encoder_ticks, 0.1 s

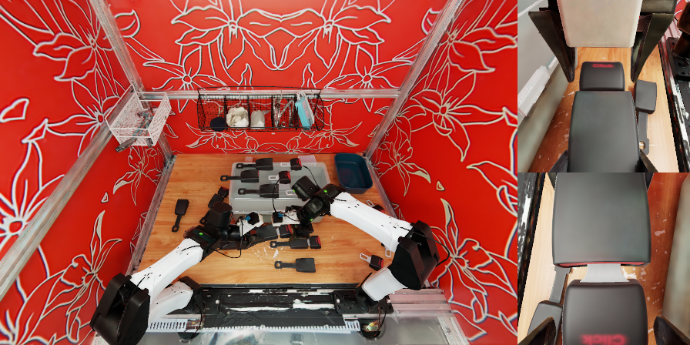R joints 39 90 72 -59 -24 -58, 213 -47 147, -9 45 -89, 99 17 -1, 73. L joints -30 62 30 -4 44 27, 194 58 158, 15 -89 -43, -98 -18 2, 48. Camera -129 66 887, 65 0 -76, 0 -100 0
2490,3076,2871,1379,1771,1383,73,1711,2754,2386,1999,2551,2350,48

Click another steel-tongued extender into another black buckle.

2457,3057,2914,1313,1751,1351,74,1731,2736,2401,1964,2562,2379,5
